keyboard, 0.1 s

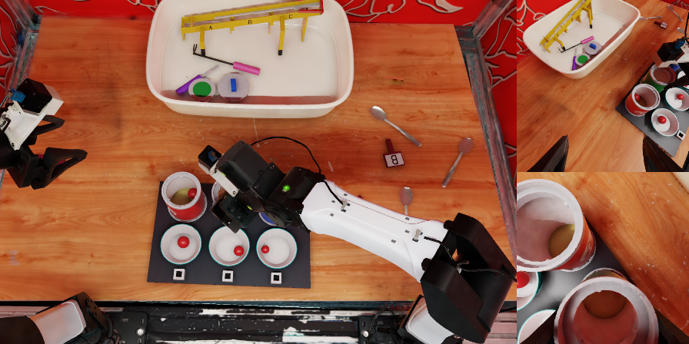R -27 774 263, -40 87 30, 61 1 79, 76. L -282 593 290, 59 64 49, 63 1 -78, 64. Camera 860, 3 93 37, 100 -3 0

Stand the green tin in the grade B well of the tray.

R> x41
